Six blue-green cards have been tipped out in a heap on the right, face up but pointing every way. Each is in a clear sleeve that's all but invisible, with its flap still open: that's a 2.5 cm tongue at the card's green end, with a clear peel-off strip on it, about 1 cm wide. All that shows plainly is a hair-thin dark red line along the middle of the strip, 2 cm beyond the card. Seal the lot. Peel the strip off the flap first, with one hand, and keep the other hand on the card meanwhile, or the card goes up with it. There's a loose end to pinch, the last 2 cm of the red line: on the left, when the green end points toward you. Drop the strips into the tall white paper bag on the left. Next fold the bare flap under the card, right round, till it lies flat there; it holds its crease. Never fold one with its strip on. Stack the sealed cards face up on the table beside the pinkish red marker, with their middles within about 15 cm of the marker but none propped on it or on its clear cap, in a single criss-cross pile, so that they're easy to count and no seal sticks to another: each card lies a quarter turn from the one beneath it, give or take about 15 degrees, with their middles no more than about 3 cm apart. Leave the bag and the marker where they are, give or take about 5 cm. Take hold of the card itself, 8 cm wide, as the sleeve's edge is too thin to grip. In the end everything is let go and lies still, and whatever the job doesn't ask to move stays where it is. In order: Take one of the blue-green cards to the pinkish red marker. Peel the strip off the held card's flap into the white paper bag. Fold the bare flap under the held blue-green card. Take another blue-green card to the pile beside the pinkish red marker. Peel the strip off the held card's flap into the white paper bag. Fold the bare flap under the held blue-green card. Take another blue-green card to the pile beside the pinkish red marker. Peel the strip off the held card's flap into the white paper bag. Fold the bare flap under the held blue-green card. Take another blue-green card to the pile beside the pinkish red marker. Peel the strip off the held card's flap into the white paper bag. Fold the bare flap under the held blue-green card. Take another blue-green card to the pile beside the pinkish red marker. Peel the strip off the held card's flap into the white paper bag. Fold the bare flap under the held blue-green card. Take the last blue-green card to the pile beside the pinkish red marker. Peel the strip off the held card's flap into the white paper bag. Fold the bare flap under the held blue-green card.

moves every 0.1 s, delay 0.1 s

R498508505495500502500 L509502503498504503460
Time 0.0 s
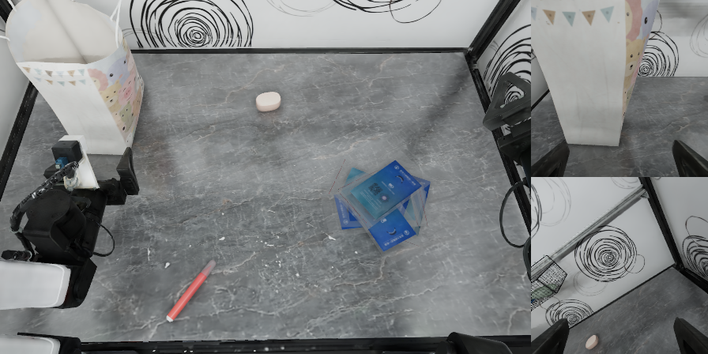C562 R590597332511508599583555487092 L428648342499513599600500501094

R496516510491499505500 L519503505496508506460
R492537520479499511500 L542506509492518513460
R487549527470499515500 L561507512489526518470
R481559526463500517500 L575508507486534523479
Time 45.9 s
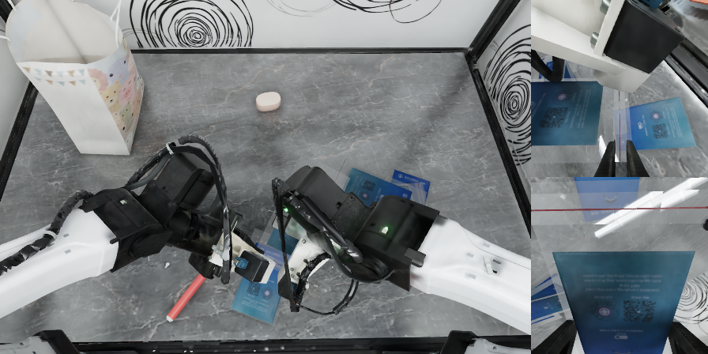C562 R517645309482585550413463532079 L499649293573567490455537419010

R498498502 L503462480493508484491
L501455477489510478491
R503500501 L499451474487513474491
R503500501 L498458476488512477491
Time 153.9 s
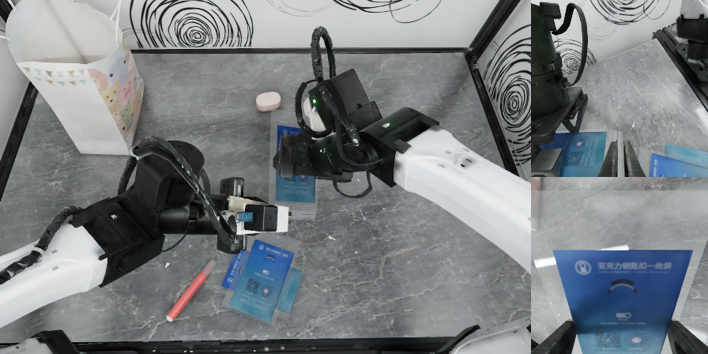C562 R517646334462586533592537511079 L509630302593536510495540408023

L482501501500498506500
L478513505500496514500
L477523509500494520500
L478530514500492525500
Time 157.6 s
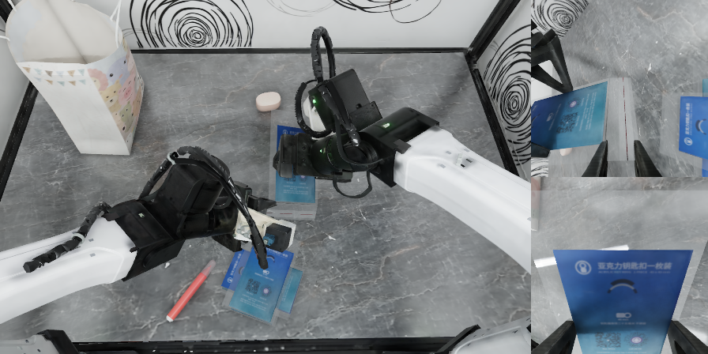C562 R517645334462586534593536510079 L504651313573560532481563424010

L500500500501500499491
L500500500500500500491
L500500500500500500491
L501498499498499499491
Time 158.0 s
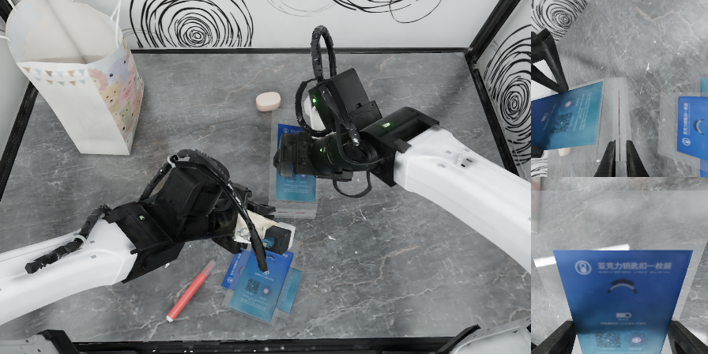C562 R518645334462586534593536510079 L504651313573560533482563425010

L502497499495498499491
L504494497489496498491
L506491495483494498491
L509487493479492497491
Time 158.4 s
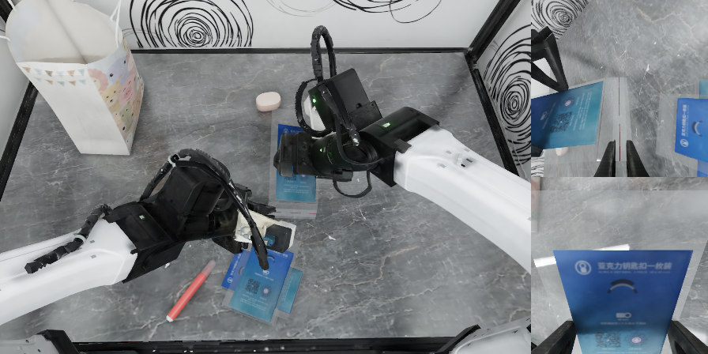C562 R518645334463586534593536510079 L505650313572561531485559421010

L511483492477492496491
L512479490480495493491
L510478489483497492491
R501502500 L507473487488502487491
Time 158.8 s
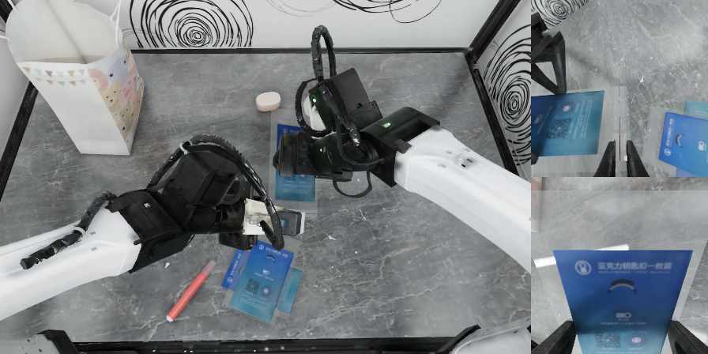C562 R517645334461586533592538511079 L508647310573564525492544411010

R502503501 L507466483492506482491
R503502503 L507457479495509476491
R503502504 L506453476496512472491
R503502503 L504460480497511476491
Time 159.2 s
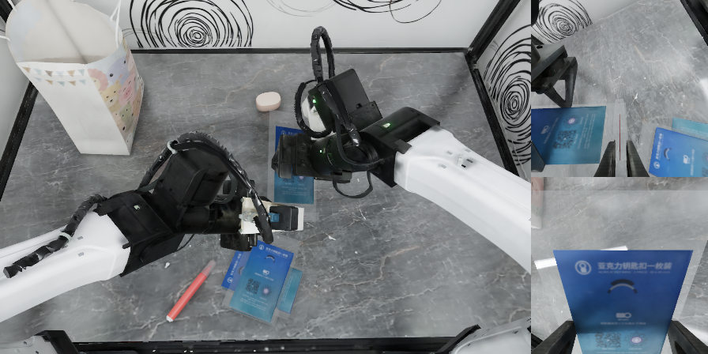C562 R517645333461586532592538511079 L509639306584551517495540409010

R502502503 L504468484497509480491
R501501502 L503477489498507487491
R501501502 L502484492498505492491
L500488495499503495491
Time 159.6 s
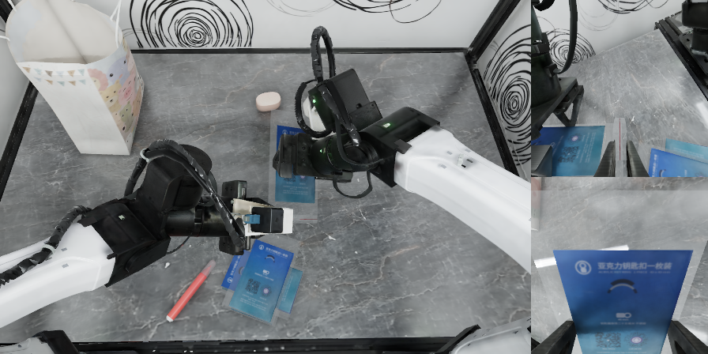C562 R517645333462586533592537511079 L511633303592539511494539408010

L499491496499502497491
L498492497499501497491
L497494496
L497495497
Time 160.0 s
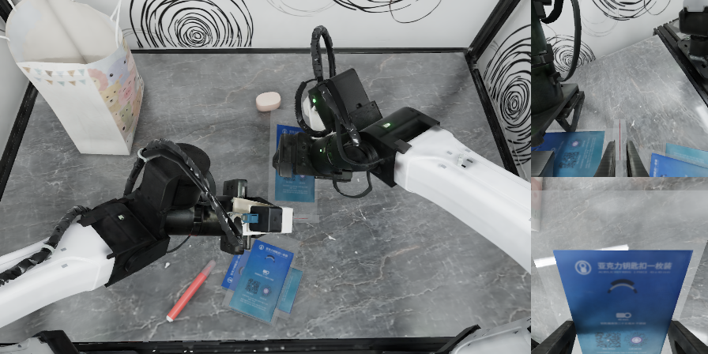C562 R517645334461586534592537511079 L511632302593537510494539408010

R500502499 L498497498
R500502499
R500502499
hold
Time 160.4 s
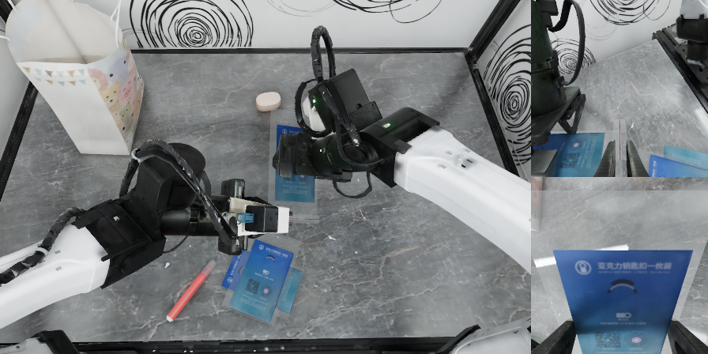C562 R517645334462586534592537511079 L510631302593535509494539408010

hold
L500506502
L500510504
L501522509
L502532513
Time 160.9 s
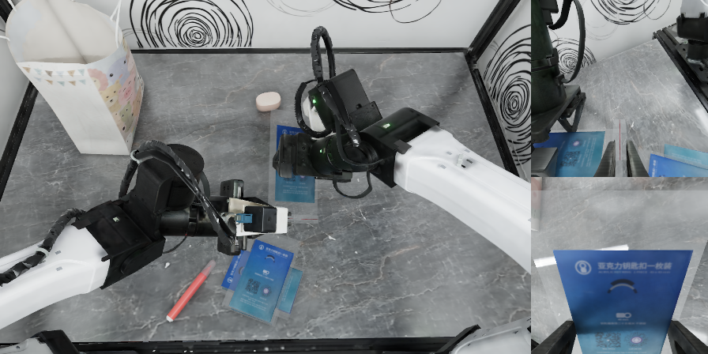C562 R517645334462586533592537511079 L510632303593535510495539408010

L502540516
L501539516
L500530514503502499491
L498524513504502498491
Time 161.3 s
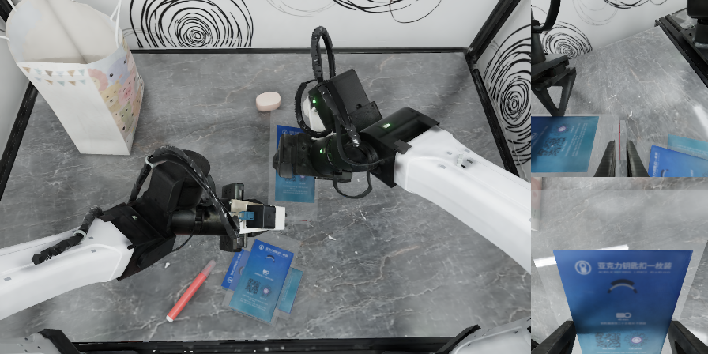C562 R517645334462586533592537511079 L509646307592538510495535406010

L496519511504502498491
L496518510504502499491
L496516509504502499491
L495517508504502499491
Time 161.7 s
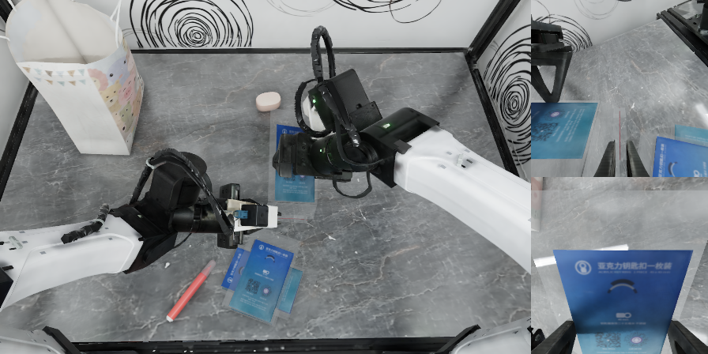C562 R517645334461586534592537511079 L507652311593536510495536407010

L495517508503502500491
L496516508
L499509511
L501504513
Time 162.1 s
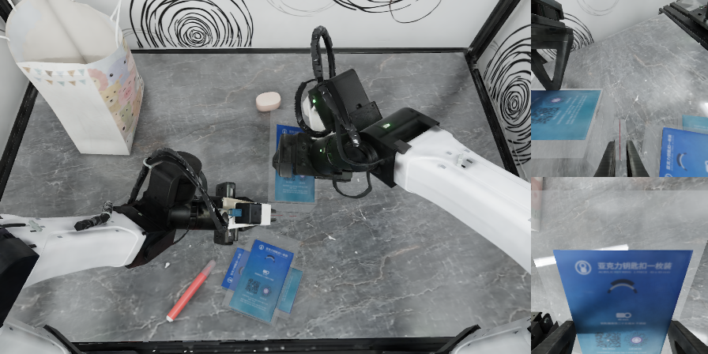C562 R517645334461586534592537511079 L505656313593536510495537407010

L503498516
L504495519
L504494516
L504496513
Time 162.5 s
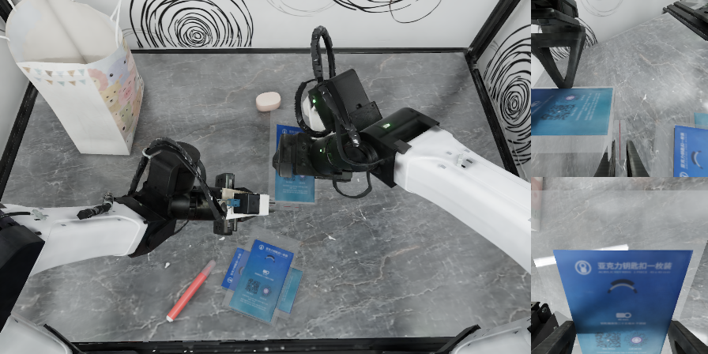C562 R517645334461586534592537511079 L505653318593534510496539408010

L505496507
L506496502
L506498499
L506497498
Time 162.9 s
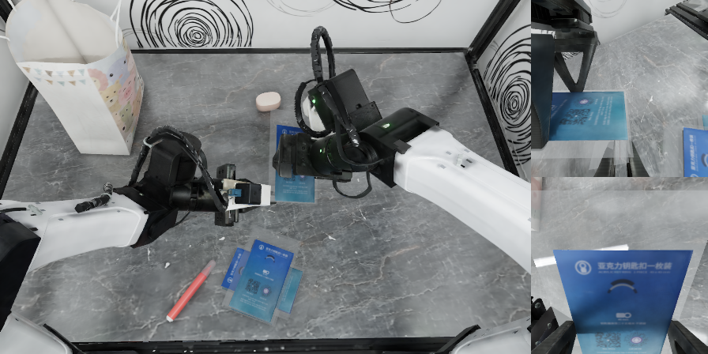C562 R517645334462586533592537511079 L506652320593535510496538408010

L505496500
L505495500
L505494501
L505494501
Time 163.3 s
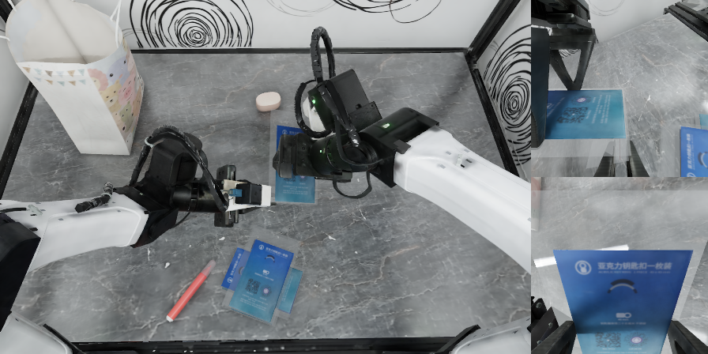C562 R517646334462586533592537511079 L506652319593536509495537407010

L505494502
L505494502
L504495501
L502497500
